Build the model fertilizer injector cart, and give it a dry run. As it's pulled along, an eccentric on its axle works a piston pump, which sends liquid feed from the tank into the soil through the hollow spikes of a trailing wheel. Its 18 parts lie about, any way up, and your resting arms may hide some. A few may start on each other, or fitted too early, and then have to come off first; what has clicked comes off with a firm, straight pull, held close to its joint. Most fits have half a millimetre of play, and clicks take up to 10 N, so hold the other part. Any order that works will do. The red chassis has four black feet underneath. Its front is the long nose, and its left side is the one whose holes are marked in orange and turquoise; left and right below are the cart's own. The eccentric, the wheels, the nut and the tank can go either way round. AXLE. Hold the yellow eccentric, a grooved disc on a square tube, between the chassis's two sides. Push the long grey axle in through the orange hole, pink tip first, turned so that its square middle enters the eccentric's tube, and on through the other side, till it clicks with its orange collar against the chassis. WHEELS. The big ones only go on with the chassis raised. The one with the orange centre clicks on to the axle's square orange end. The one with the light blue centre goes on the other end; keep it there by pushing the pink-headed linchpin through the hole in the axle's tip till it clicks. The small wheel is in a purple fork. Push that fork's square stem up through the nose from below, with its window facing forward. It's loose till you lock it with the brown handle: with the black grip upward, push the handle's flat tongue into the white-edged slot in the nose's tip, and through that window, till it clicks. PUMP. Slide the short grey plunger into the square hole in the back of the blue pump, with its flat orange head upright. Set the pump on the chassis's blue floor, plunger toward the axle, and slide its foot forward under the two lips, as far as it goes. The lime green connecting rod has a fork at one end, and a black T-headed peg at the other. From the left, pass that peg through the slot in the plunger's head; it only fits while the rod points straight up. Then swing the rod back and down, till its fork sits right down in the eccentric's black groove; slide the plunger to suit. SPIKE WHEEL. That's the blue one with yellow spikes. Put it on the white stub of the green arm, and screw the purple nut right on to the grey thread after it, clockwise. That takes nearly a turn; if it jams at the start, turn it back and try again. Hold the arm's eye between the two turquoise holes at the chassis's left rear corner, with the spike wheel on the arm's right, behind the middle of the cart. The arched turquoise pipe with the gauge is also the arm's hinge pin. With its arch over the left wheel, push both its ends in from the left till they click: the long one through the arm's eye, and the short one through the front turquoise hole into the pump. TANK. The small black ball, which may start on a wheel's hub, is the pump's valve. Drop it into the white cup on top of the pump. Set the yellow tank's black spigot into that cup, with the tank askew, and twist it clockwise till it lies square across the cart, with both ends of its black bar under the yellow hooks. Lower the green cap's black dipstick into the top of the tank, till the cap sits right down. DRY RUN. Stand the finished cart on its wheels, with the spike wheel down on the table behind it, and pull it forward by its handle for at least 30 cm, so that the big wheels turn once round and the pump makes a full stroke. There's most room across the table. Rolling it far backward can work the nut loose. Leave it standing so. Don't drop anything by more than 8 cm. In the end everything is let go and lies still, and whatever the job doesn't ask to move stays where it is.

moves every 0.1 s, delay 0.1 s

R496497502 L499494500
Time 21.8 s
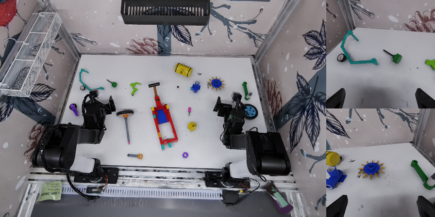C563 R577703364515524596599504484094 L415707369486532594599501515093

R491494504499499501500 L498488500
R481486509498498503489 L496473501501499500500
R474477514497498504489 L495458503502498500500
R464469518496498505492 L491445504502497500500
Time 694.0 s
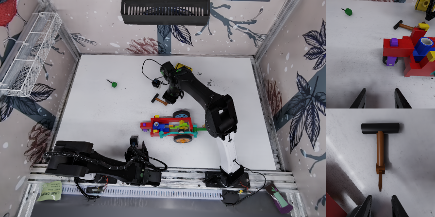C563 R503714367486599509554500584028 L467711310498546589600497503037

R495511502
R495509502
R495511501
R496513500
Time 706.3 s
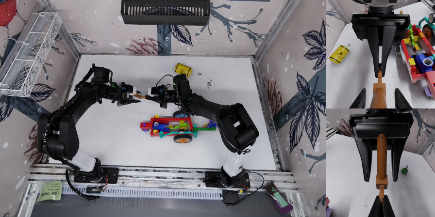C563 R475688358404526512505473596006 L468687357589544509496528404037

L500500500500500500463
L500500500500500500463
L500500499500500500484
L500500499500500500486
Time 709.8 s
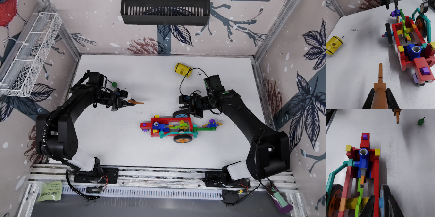C563 R518691341427568509502489599021 L459694351587548507496521402015

R538521465492498482500 L481530466488501494490
R538523464492498483500 L482531464487500493490
R537524463491498484500 L484530464488499492490
R533521465492498486500 L487528467490499491490
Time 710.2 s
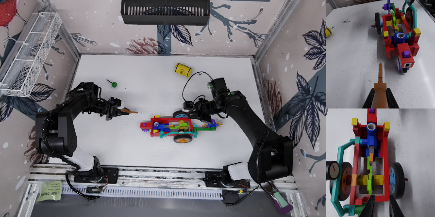C563 R528697336439579506502493600021 L452703343588547503497512401015

R527517469492498488500 L491524470491499491490
R518510474494497491500 L495519474492499491490
R511505478495497495500 L497514478493498491490
R507503480495497497500 L499511481493498491490
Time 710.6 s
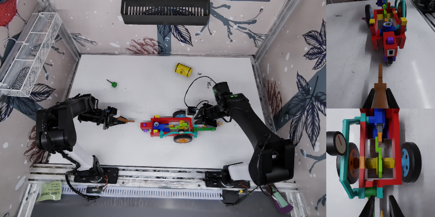C563 R533701332446584504501496600021 L448711335590543501498507400015

R505501481495498498500 L500507485494498492490
R504501482495498499500 L504504489494498493490
R504501482496498499500 L507501491495497494490
R503501484496498500500 L510501493494497495490
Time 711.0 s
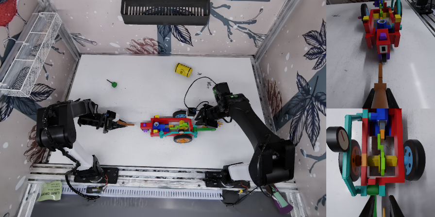C563 R534701330447585502500497600021 L448713333591541501498505400015

R502500489497499500500 L510500495495497495490
R501500494 L512497498496498495490
R500500498 L510497498496497495490
L507497498496497496490
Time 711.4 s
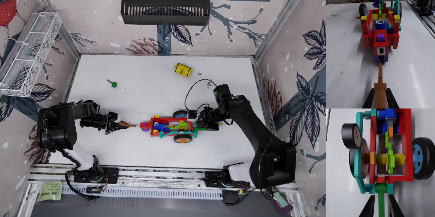C563 R535701327448585499499500600021 L451714332592540500499504400015

L504497498496497496490
L503497498496498496490
L503497497496498496490
L503497496496498496490
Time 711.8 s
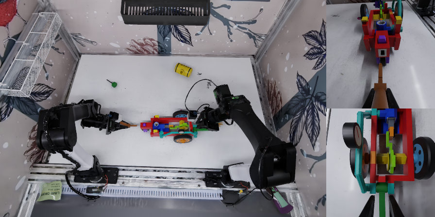C563 R535701327448585499499500600021 L451713332592540501500504400015

L503498496497499496490
L502498497498499497490
L501499499
hold
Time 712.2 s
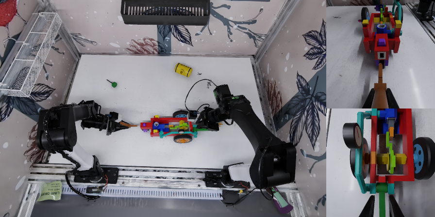C563 R535701327447585499499500600021 L452713331593537502501501400015

hold
hold
R496505500
R494509500
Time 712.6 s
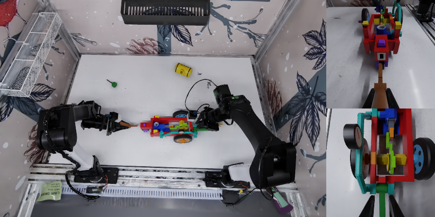C563 R535701327447585500499500600021 L452713331593536502501501400015

R490515500
R488516501
R487516503
R491512504
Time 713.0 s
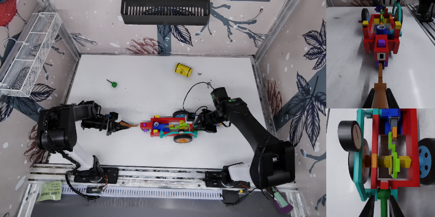C563 R532705326447585499499500600021 L452713331593536502501501400015

R492512505
R493512504
R493513503
R493512502
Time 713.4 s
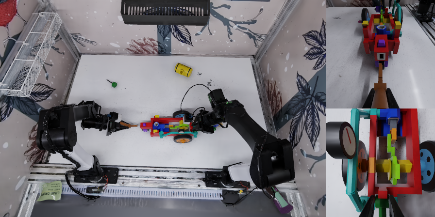C563 R530708327446584500499499600021 L452713331593536502501501400015

R495510502
R495510502
R495511502
R496510502
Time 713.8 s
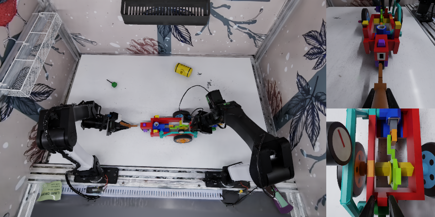C563 R529709327446584500499499600021 L452713331593536502501501400015

R498508502
R499506502
R499505501
R499505501
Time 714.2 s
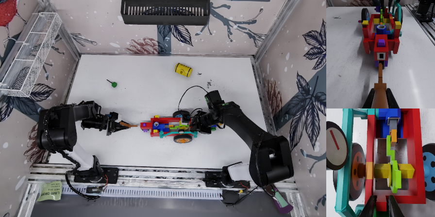C563 R528710327446584501499499600021 L452713331593536502501501400015

R500505500
R500505500
R501504501
R501502501
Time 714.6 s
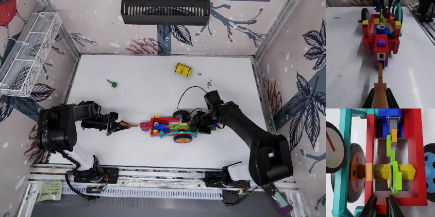C563 R528711327446584500500500600021 L452713331593536502501501400015

hold
hold
hold
hold
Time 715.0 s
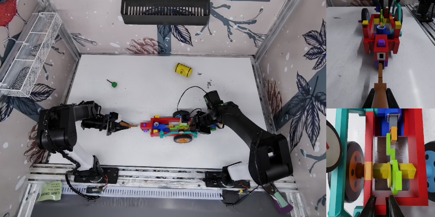C563 R528711328447585500500500600021 L452713331593536502501501400015

R500500500500499500479
R500500500500499500478
R500499500500500500489
R500499500500500500489
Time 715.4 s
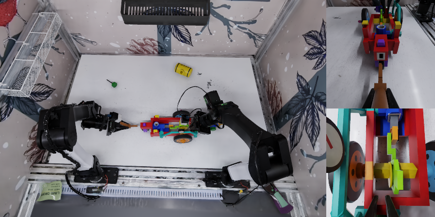C563 R528711327447585500500500600012 L452713331593536502501501400015

R500500500500500500489
R500499500
R500499500
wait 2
L503499500
L506498500499501501490
L506498500
L507496502
L507495503501500501490
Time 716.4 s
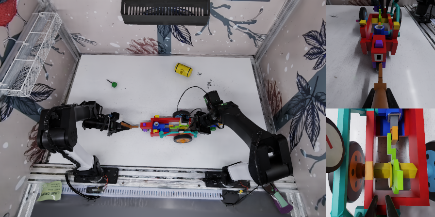C563 R528711327447585500500500600012 L454713330593537500501497400015

L507494504
L504494505
L502495505503500501490
L501496504503500501490
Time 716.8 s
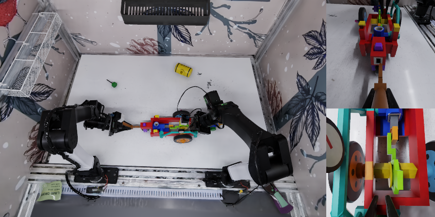C563 R528711327447585500500500600012 L455713330593537499501496400015

L501496504504500501490
L501495504504500501490
L500496503504501500490
L500498502
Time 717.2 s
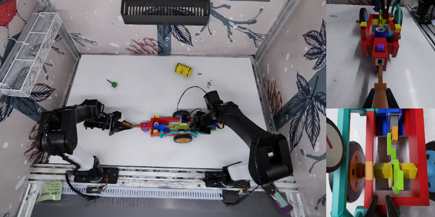C563 R528711327447585500500500600012 L455712331593537500501498400015

hold
hold
L501499501
L502498501
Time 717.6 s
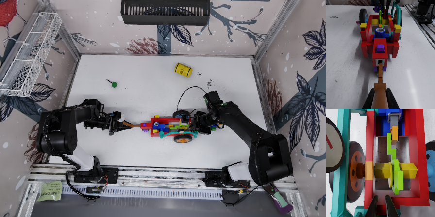C563 R528711327447585500500500600012 L455712331593537500500499400015

L503498502
L504498502
L504498503
L503498503
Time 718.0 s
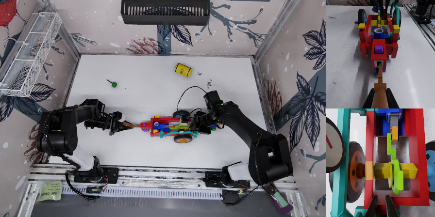C563 R528711327447585499500500600012 L456712331593538499499499400015

L504498502
L505498502
L506498501
L506499500
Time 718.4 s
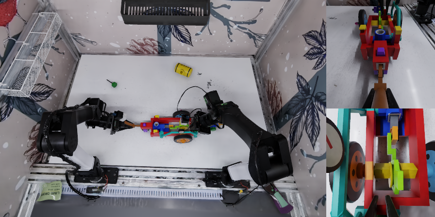C563 R528711327447585499500501600012 L458712331593538499499499400015

L504499500
L502499500
hold
hold
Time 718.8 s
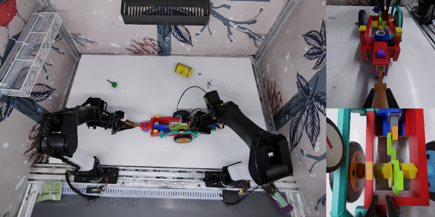C563 R528711327448585499500501600012 L458712331593538499499498400015

hold
hold
hold
hold
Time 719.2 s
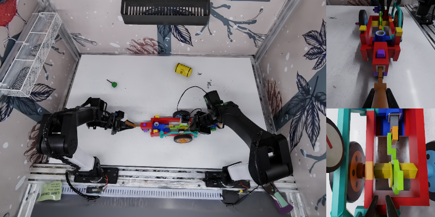C563 R528711327448585499500501600012 L458712331593538500500499400015

hold
hold
hold
R496501499500499502490 L503499498
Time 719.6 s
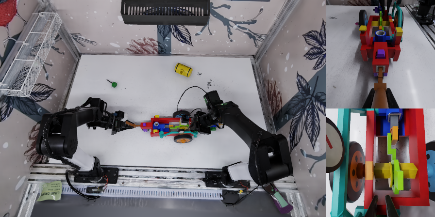C563 R528711327448585499500501600012 L458712331593538500500499400015

R493502497499498503490 L505499497500502498490
R490503494498497504490 L506499496499502498490
R488504492497496505490 L507500495498503497490
R489504492496496505490 L506500495498502497490
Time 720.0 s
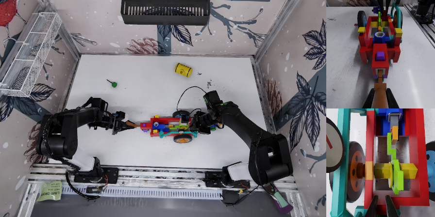C563 R528711327447585499499500600012 L460712331593538498498501400015

R491503492496497505490 L506500497498501498490
R492503492496498505490 L507500497498501498490
R492503492496498505490 L508499497
R492503492496498505490 L507499497
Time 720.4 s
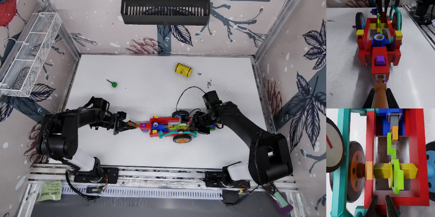C563 R527711327447585499499500600012 L461712331593537498497500400015

R492503492496497505490 L507499497
R492503492496498505490 L508499497
R492503493496498505490 L508499497
R493503493497498504490 L509499497
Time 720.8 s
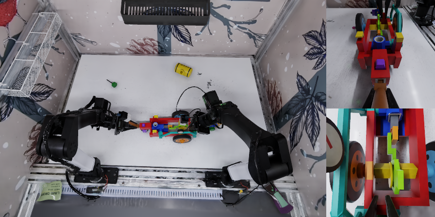C563 R527711327447585499499500600012 L463712331593537498498500400015

R493503493497497504490 L509499497
R493503493497497504490 L510499497
R493503493497497504490 L511499497500503498490
R492503493497497504490 L511499496500503498490
